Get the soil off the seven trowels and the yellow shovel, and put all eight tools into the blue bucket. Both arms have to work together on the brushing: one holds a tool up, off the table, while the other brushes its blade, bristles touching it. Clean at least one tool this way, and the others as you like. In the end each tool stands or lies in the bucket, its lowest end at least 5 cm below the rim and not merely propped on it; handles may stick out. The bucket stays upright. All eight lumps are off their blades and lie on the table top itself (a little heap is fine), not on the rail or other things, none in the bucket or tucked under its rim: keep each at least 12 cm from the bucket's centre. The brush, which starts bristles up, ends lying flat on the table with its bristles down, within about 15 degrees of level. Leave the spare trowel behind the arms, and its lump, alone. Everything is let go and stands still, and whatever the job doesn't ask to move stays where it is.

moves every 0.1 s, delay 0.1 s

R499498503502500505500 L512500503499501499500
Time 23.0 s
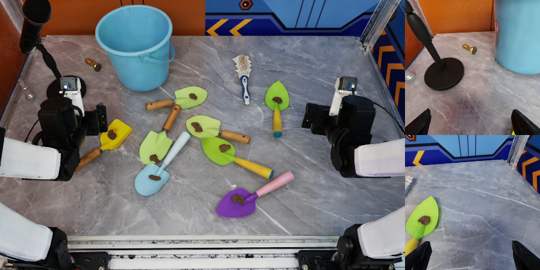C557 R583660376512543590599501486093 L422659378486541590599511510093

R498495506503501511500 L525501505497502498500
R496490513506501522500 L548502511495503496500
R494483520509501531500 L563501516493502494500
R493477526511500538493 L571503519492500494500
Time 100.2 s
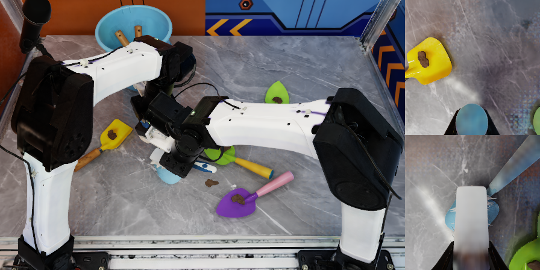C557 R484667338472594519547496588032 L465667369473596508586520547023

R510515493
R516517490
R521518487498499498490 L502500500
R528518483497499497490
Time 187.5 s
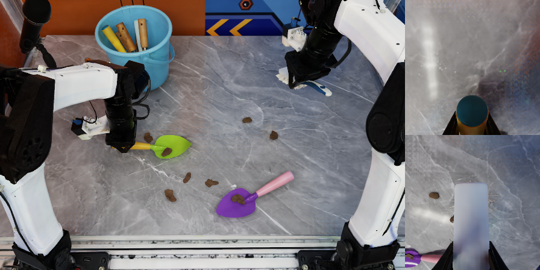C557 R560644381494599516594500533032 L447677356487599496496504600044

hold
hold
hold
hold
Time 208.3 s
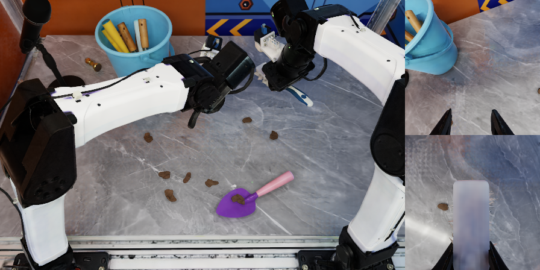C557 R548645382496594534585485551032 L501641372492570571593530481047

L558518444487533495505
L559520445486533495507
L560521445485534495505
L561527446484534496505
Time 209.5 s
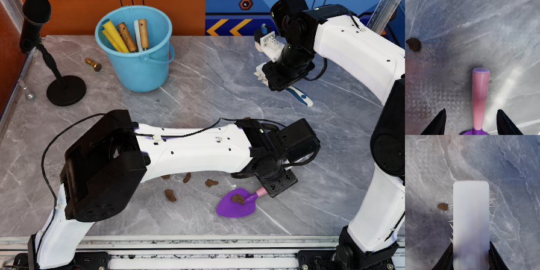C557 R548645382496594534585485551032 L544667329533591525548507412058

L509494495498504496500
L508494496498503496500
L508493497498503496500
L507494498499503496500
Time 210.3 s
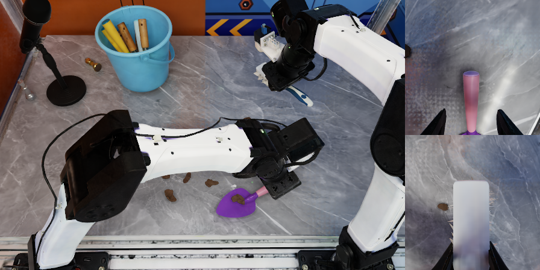C557 R548645382496594534585485551032 L547666328537590523544504410058

L500498501
L500498501
L500498500
L500498500
L500498500
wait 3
L502507502500499499500
L505514504501499498500
L507525505
L505538505501499499500
L500545503
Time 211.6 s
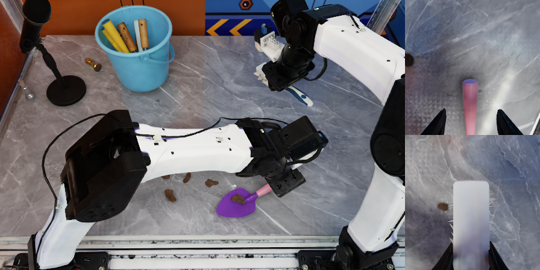C557 R548645382496594534585485551032 L551666330543587525544504410058

L495546502499499504500
L495536502500499504500
L496527502
L495524502
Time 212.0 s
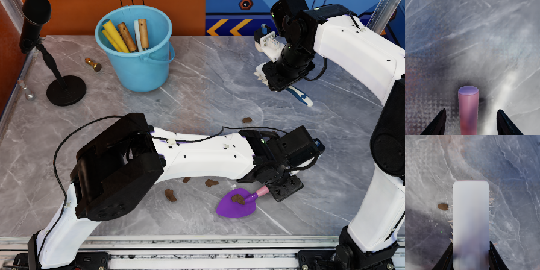C557 R548645382496594534585485551032 L551673330543587525544503410058

L493526501499499504500
L491527500499499505500
L489527500499499505500
L489525500499499505500
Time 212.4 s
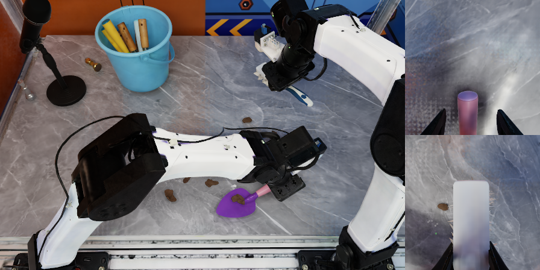C557 R548645382496594534585485551032 L552673330544586525544503410058

L489524500499499505500
L490522500499499505500
L490522500499499505500
L490520500499499505500
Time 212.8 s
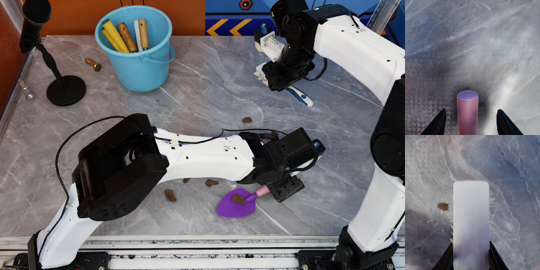C557 R548645382496594534585485551032 L551675330543587525544503410058

L493515501499499504500
L496506502
L499500502
L500497501
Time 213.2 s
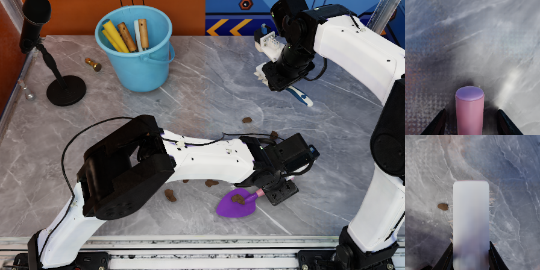C557 R548645382496594534585485551032 L549680330540589524545504411058

L500498500
L501498499
L501498499
L501498499
L501498499
L501498499
L501498500
L501497500
L501497500
L502497500
L502497500
L502497500
L502497500
L502497500
L502498500501500499460
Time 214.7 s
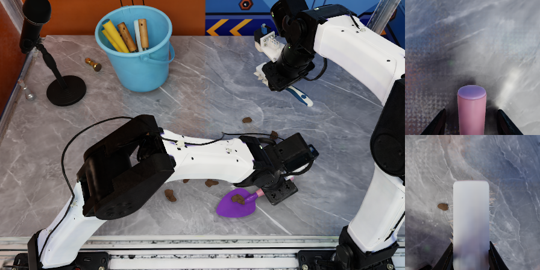C557 R548645382496594534585485551032 L549680330539589524545504411058

L501498500501500499460
L501499501501500499462
L500499501500500500478
L500499501500500499479
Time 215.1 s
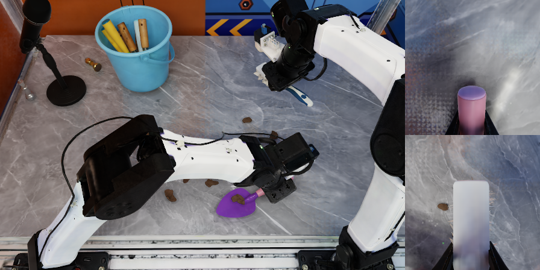C557 R548645382496594534585485551032 L549680330539589524545505411022

L501499500500500499479
hold
hold
L500492500
L499484500
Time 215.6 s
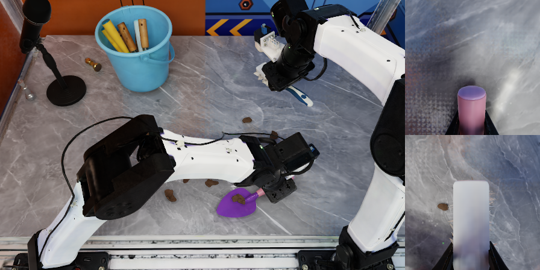C557 R548645382496594534585485551032 L549680330540589525545505411022

L498467500
L498449500500499500490
L484443504500494499490
L468446508500488499490
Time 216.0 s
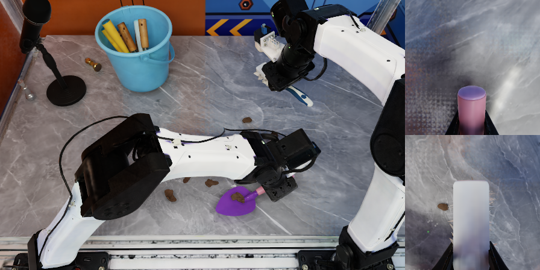C557 R548645382496594534585485551032 L549672330539589525545505411022

L440466513498479501490
L420488518497471503490
L408505521496466505490
L410508522497464504490
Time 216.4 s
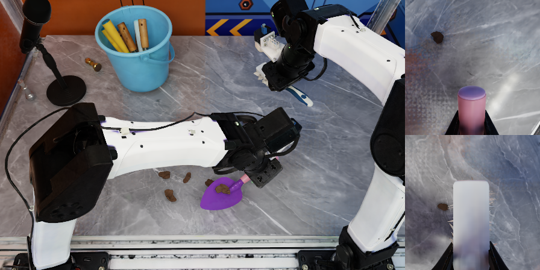C557 R548645382496594534585485551032 L529663335532589532564504424022

L414503522498463501490
L416500522500462499490
L417498522501460498490
L417500521502459499490
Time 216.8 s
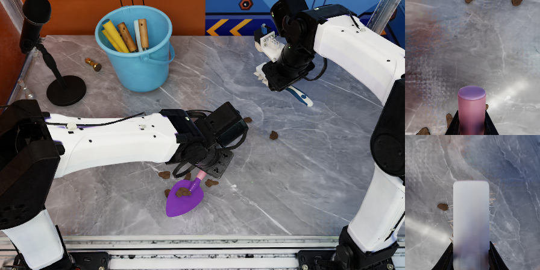C557 R548645382496594534585485551032 L501664342517590539588504452022

L416502521502458499490
L414504519502457500490
L413506517503456501490
L415508515503456501490
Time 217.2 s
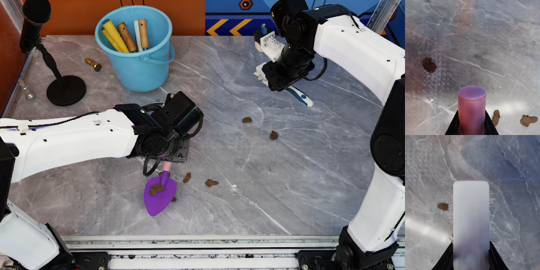C557 R548645382496594534585485551032 L475665350500589546600503494022

L429516510502462502490
L443523506502469502490
L466530502501481502490
L482534500501489501490
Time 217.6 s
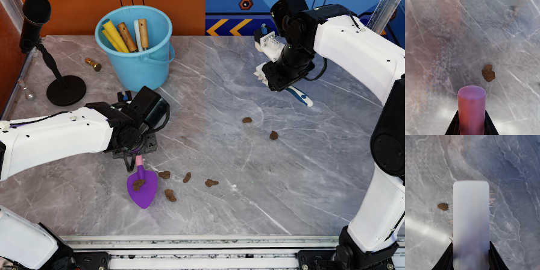C557 R548645382496594534585485551032 L456670353485588545596503527022

L492530499500494501490
L494522499500496501490
L495512500501497501490
L494508500500498502490
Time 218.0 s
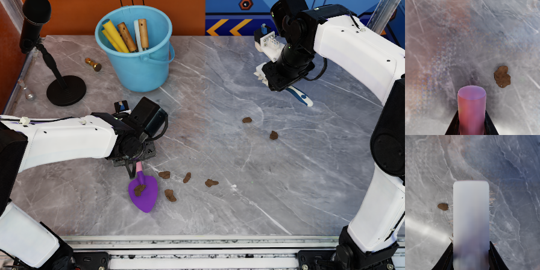C557 R548645382496594534585485551032 L456676354485588545595501530022

L492508497499498503490
L491508495498498504490
L490508494498498504490
L490509494497498504490
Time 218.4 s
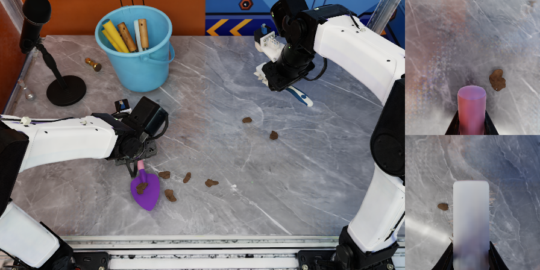C557 R548645382496594534585485551032 L456676355485587547595500530022

L491508494497498503490
L494505496498498502490
L496502497
L498501498
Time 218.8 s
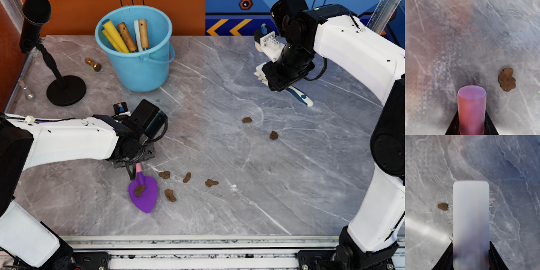C557 R548645382496594534585485551032 L454678354482588545595503532022

L499500498
hold
hold
hold
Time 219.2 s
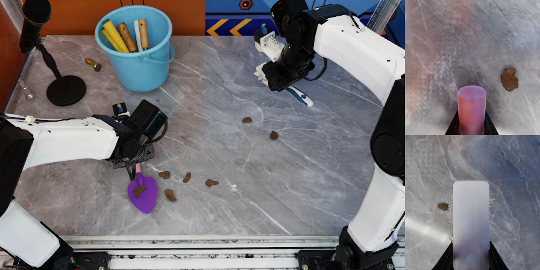C557 R548645382496594534585485551032 L454678353482588544595503532022

hold
hold
L501500501500501500524
L501500501500501500524
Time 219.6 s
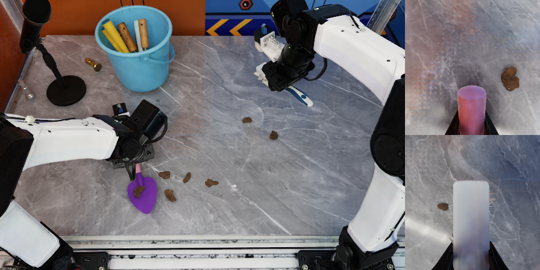C557 R548645382496594534585485551032 L454678353482588544595504532025

L501500501500501500520
L500500500
hold
hold
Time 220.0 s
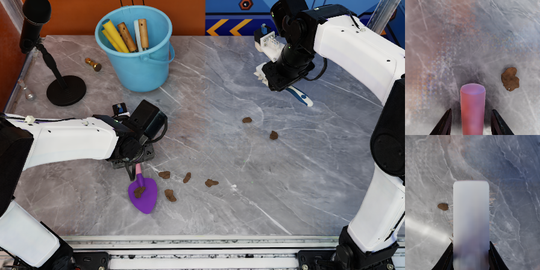C557 R548645382496594534585485551032 L454678353482588544595504532045

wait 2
L501494499
L502487497
L503472494499500500500
L506457493499500499500
L507457500489499498506
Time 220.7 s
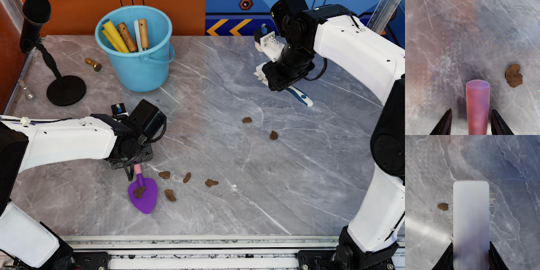C557 R548645382496594534585485551032 L453674351480588542595506532045

L505466504479498497506
L502483503468497495511
L497497497460497494508
L497503487462499494500
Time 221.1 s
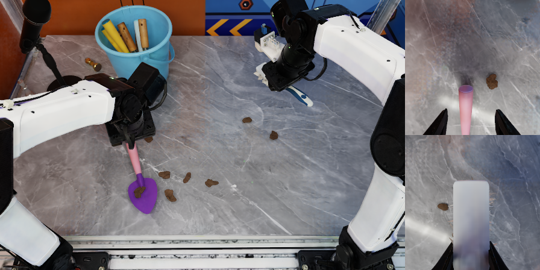C557 R548645382496594534585485551032 L455664359483595525593507536058

L501501483468500493500
L503498481478502494500
L505497484486502495500
L504497487491502497500
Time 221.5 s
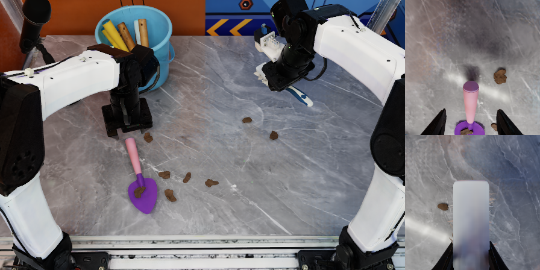C557 R548645382496594534585485551032 L454665357487599502593511534058

L504497492494501497500
L504497495496500498500
L504497497497500498500
L503498498
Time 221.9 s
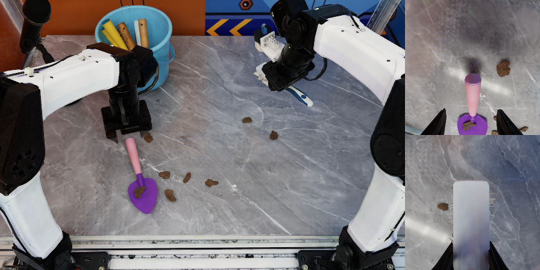C557 R548645382496594534585485551032 L454664355489599498594511533058

L502500499
hold
hold
hold
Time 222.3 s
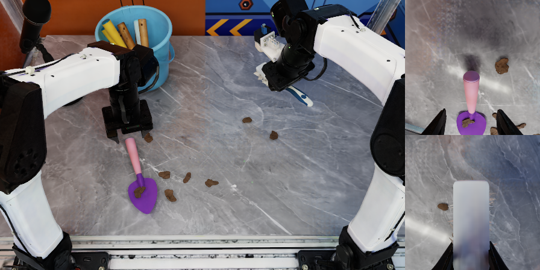C557 R548645382496594534585485551032 L455665355489599496594511533058

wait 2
L499509500499500500500
L498518499498500500500
L497530498497500499500
L496539496497499499500
L496536496
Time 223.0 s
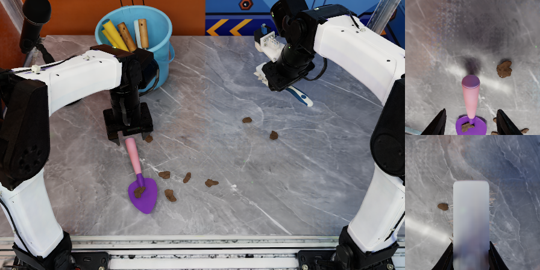C557 R548645382496594534585485551032 L454671354489599493594512533058

L499529499
L501519502
L500514501
L499512499
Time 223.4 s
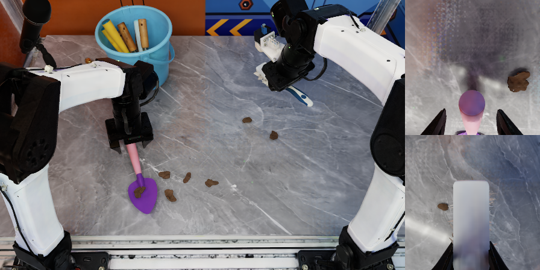C557 R548645382496594534585485551032 L454677354490599493594512533058

L498512497
L498510497
L498509497
L498507496
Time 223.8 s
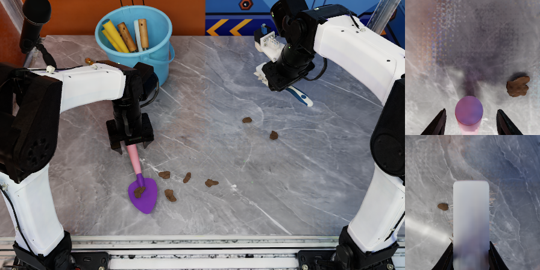C557 R548645382496594534585485551032 L454678355490599494594511533058

L498507496
L498507496
L498507496
L498505496
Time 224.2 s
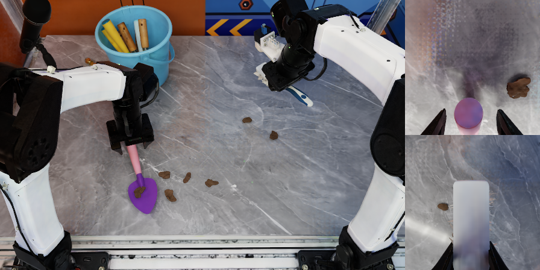C557 R548645382496594534585485551032 L454679354490599494594511533058

L499503498
hold
hold
hold
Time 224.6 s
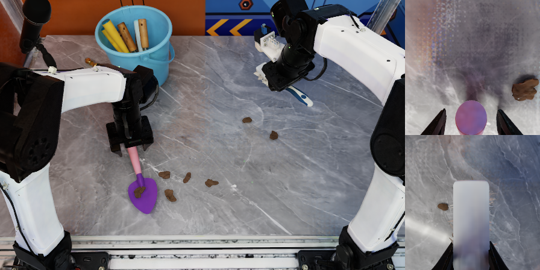C557 R548645382496594534585485551032 L454680354490599493594511533058

hold
hold
R502496495503498497490 L500500499500501500460
R504493491507495494490 L500500499500500500460
R507484480514490487490 L500500500500500500463
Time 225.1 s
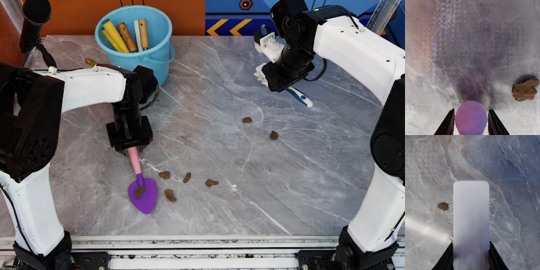C557 R548647380497594533584484552032 L454680354490599493594511533023

R510471475522485481490 L500499500500500500478
R511464462525483481490 L500494500500500500478
R512464453524482483490 L500488500500500500478
R512473444517483489490 L500469500
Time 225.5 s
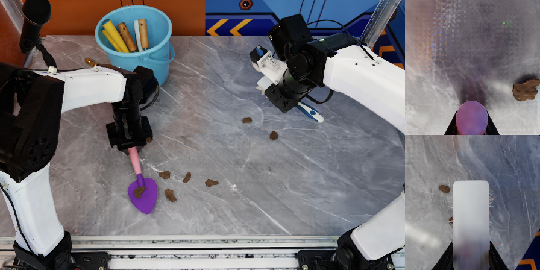C557 R550641365504587549569462561032 L453680353490599493594512533023

R510482439511484494490 L501451500
R507490436504484498490 L509441502505501502490
R505498430499484500490 L516439499509501504490
R501505426493481499490 L532450492517501508490
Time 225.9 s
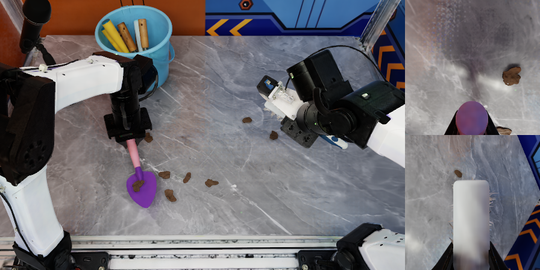C557 R552635344496581559557453568032 L455668355490599496594511532023

R497511422489477498490 L547461488523500511490
R489517428485474491490 L557466489532496509490
R484523435484472484490 L560467495538491505490
R478526454488476475490 L553467503541487498490
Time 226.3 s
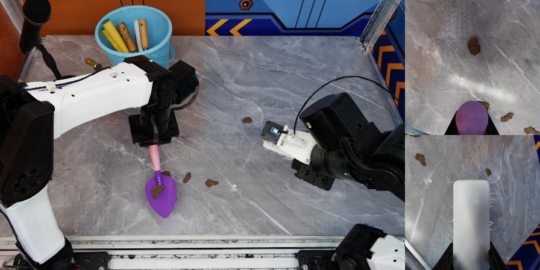C557 R546637321482586548531458585032 L475661347480596518595515527023

R476527473493482469490 L547469509540485493490
R473522496503491466490 L533481513532486491490
R469515512512496466490 L520494515525487491490
R467511520520498469490 L508501513517490493490
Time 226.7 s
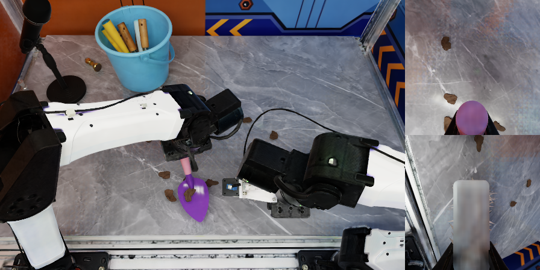C557 R534649313508592539495461592032 L488658347482589543593502536023

R466508523524497472490 L503503510512493496490
R476502521522498478490 L504497510509495497490
R485497518519499484490 L504494509508497497490
R497490513514500491490 L503494508507497498490
